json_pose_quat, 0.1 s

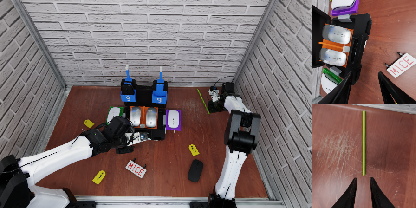R 524 -387 61, 48 9 -87, 18 -98 0, 29. L 268 62 138, 46 -35 -82, -89 -18 -42, 60. Camera -119 -43 881, 63 -1 -77, 0 -100 2
{"right": {"position": [0.524, -0.387, 0.061], "rotation": [0.025, -0.963, -0.088, -0.253], "gripper": 0.029}, "left": {"position": [0.268, 0.062, 0.138], "rotation": [0.025, -0.706, 0.640, -0.301], "gripper": 0.060}}

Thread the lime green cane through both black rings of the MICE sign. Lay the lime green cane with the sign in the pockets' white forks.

{"right": {"position": [0.526, -0.387, 0.062], "rotation": [0.025, -0.962, -0.089, -0.257], "gripper": 0.028}, "left": {"position": [0.236, 0.057, 0.121], "rotation": [0.028, -0.647, 0.726, -0.231]}}
